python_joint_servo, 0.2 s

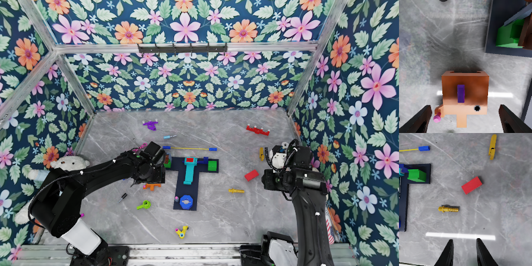R joints -13 54 54 -64 -17 -6, 218 -306 181, 46 18 -87, 0 -98 -20, 27. L joints -33 95 59 -41 -9 -34, 290 147 52, 26 1 -97, 2 -100 0, 81. Camera -119 -67 883, 62 1 -78, 0 -100 -1
right.servo_j([-0.228, 0.934, 0.935, -1.117, -0.297, -0.108])
right.gripper.move(0.027)
left.servo_j([-0.573, 1.660, 1.026, -0.712, -0.149, -0.588])
left.gripper.move(0.081)

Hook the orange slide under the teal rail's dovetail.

left.servo_j([-0.565, 1.694, 1.005, -0.651, -0.151, -0.579])
left.gripper.move(0.082)
